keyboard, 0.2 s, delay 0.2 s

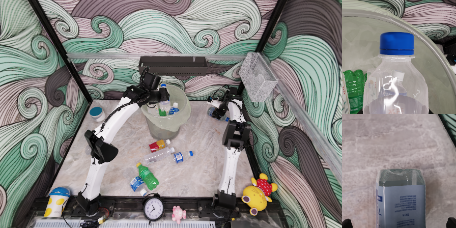R 322 810 713, -21 87 45, 56 -28 78, 94. L -38 581 615, 39 65 66, 89 -45 -8, 55. Camera 879, 0 76 64, 100 0 0

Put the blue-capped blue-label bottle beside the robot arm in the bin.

R> a1 f7 w3 L> a4 f25 s1 k2 e2 j3 x7
